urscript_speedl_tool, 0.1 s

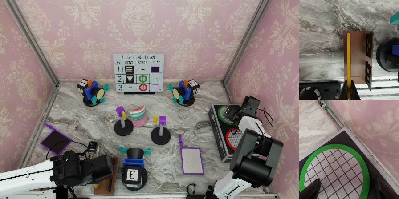R 457 768 515, 29 75 59, 82 12 -56, 87. L -214 751 228, 0 94 34, 100 1 -3, 4. Camera 879, 1 77 63, 100 -1 0

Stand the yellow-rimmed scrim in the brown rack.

speedl(in_tool([-0.011, 0.001, 0.017, 0.04, -0.03, 0.03]), a=5) # right
rq_move(18) # right
speedl(in_tool([0.000, 0.000, 0.000, 0.00, 0.00, 0.00]), a=5) # left
rq_move(255) # left
